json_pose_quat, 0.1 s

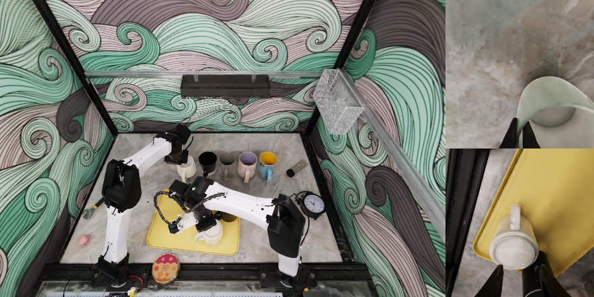R 149 3 141, 0 1 -100, 91 42 1, 40. L 469 151 90, 32 13 -94, -1 -99 -14, 8. Camera -133 -67 898, 65 0 -76, 0 -100 0
{"right": {"position": [0.149, 0.003, 0.141], "rotation": [0.003, -0.538, -0.843, -0.007], "gripper": 0.040}, "left": {"position": [0.469, 0.151, 0.090], "rotation": [0.071, -0.984, 0.014, -0.162], "gripper": 0.008}}

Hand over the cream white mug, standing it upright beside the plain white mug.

{"right": {"position": [0.145, -0.002, 0.141], "rotation": [0.002, -0.537, -0.843, 0.005]}, "left": {"position": [0.467, 0.152, 0.092], "rotation": [0.071, -0.984, 0.016, -0.160], "gripper": 0.000}}
